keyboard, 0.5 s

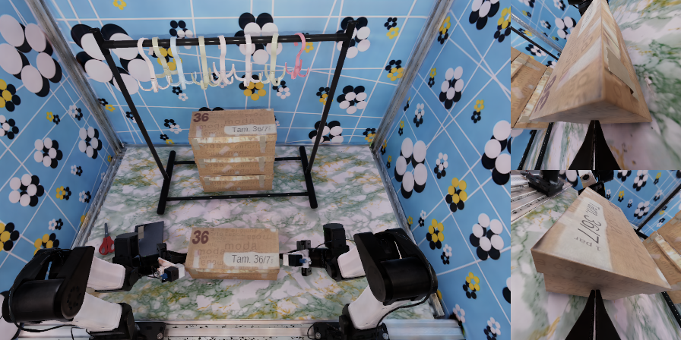R 76 832 333, -91 36 20, 1 -45 89, 0. L -221 833 333, 86 37 36, 1 68 -73, 0. Camera 879, -1 77 64, 100 1 0

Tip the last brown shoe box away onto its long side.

R> a1 r26 w6 i3 j1 L> a1 r23 w6 i3 l1
